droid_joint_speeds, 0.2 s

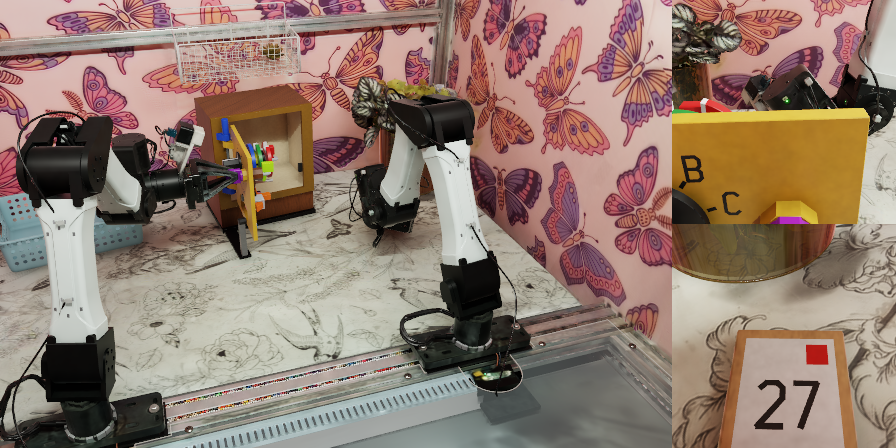R joints 8 118 43 39 42 26, 438 -354 25, 69 -57 -44, -64 -77 -2, 56. L joints -17 110 56 52 73 4, 361 30 214, 2 -100 1, -100 -2 -4, 9. Camera -685 148 715, 82 -26 -51, -30 -95 0

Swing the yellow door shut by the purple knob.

[0.00, 0.01, -0.02, 0.05, -0.01, -0.02, 0.84, 0.00, 0.00, 0.00, 0.01, 0.00, 0.00, 1.00]
